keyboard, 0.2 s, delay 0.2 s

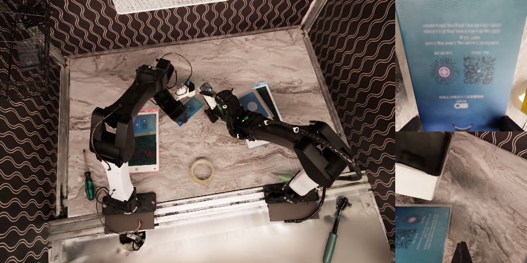R 23 820 390, -50 58 64, 74 -10 67, 0. L -84 842 337, 39 90 -22, 58 -42 -70, 75. Camera 918, -1 95 31, 100 2 0

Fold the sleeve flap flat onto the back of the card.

R> d1 f3 s1 L> x13
